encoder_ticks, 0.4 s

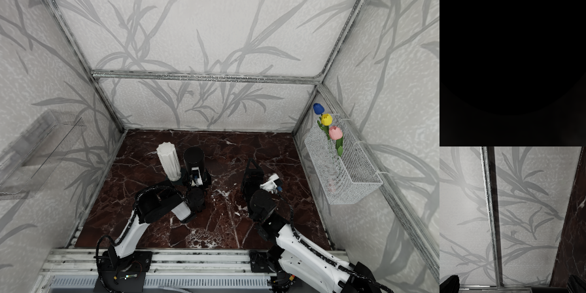R joints 40 50 23 27 38 90, 297 -187 260, 100 4 0, 0 1 -100, 93. L joints -52 130 47 85 -61 1, 382 46 85, 99 15 1, 15 -99 1, 92. Camera -86 -54 865, 63 -2 -78, 0 -100 3
2508,2613,2307,2353,2480,3073,93,1451,3531,2588,3014,1356,2057,92

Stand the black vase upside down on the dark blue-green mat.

2508,2613,2307,2353,2480,3073,93,1400,3486,2541,2998,1289,2045,93
